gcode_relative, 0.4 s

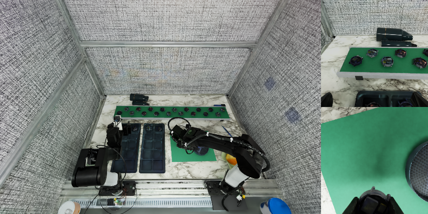R 237 -95 66, 33 -9 -94, -25 -97 0, 36. L 368 326 120, 97 5 -25, 4 -100 -3, 93. Camera -131 69 885, 64 -1 -77, -1 -100 1

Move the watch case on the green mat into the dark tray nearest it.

T1 G91 G1 X28.2 Y53.3 Z4.2 A-0.4 B0.2 C18.2 S24.8
